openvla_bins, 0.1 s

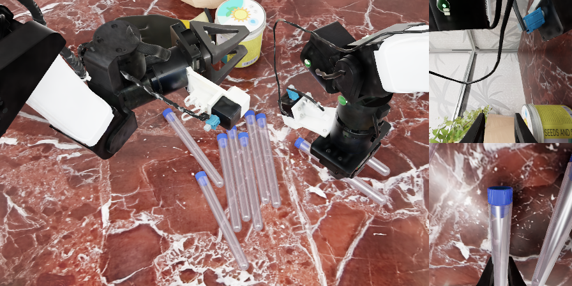R 186 38 776, 2 54 84, 67 -63 39, 14. L 33 -142 741, 88 -41 25, 0 51 86, 34. Camera 708, 0 -51 -86

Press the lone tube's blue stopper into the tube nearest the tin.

128 128 128 128 128 129 0 128 128 128 128 128 128 93
